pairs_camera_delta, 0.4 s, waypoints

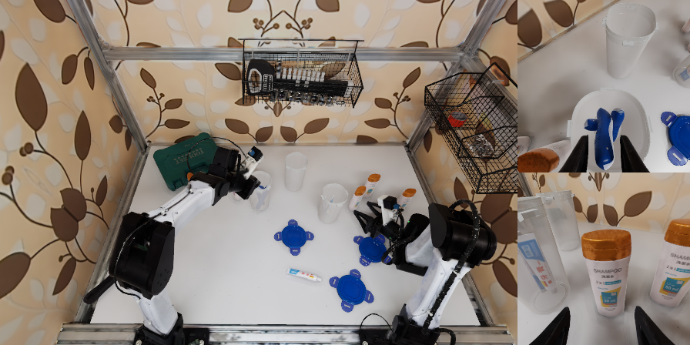R 358 125 967, -56 -53 63, 82 -39 41, 62. L -16 28 920, 52 0 85, 72 53 -44, 29. Camera 887, -1 -63 -78

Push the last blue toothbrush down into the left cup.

R: position x=+3 y=-15 z=-23 rotation rx=+5.6 ry=+0.7 rz=-2.2 grip=+1 | L: position x=+1 y=+0 z=+0 rotation rx=+0.1 ry=+0.0 rz=+0.2 grip=-1
